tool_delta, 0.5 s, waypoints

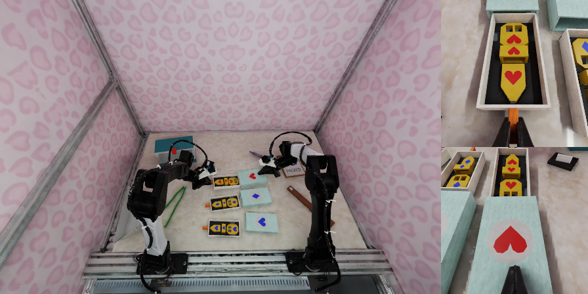R 211 850 520, -82 56 -15, -17 1 98, 0. L -63 855 466, 70 71 9, 16 -3 -99, 9. Camera 893, 0 77 64, 100 0 0

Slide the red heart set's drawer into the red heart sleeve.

R482502502500493500500 L504496494504496500491
